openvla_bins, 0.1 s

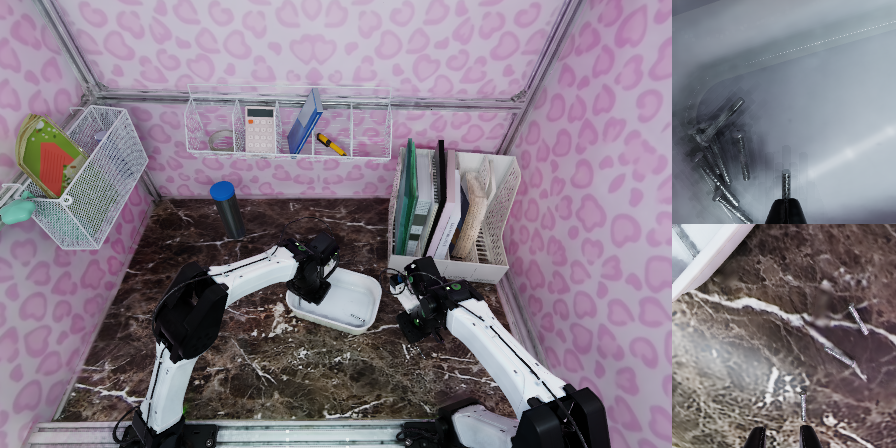R 179 247 804, -10 48 87, 89 -35 29, 18. L -63 197 927, 7 52 85, 84 43 -33, 3. Camera 876, 1 -64 -77

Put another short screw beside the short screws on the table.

120 122 129 128 132 132 52 124 121 121 128 130 129 0
